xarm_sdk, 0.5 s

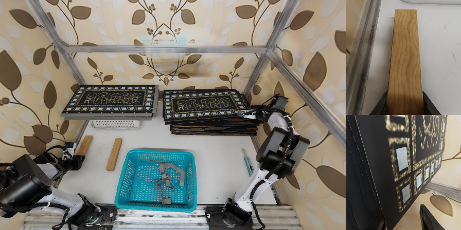R 502 -509 149, 74 12 -66, 67 -3 74, 43. L 268 479 20, 71 -1 -71, 0 -100 1, 36. Camera -56 -58 798, 64 1 -77, 1 -100 -1
right.set_servo_cartesian([501.8, -509.0, 149.2, 131.7, -6.2, 94.0])
right.set_gripper_position(391)
left.set_servo_cartesian([267.6, 479.4, 19.7, 179.2, -45.1, 0.4])
left.set_gripper_position(327)

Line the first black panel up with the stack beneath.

right.set_servo_cartesian([451.1, -514.9, 159.7, 133.9, -0.6, 93.6])
right.set_gripper_position(399)
left.set_servo_cartesian([267.8, 479.5, 19.9, 179.2, -45.1, 0.4])
left.set_gripper_position(185)
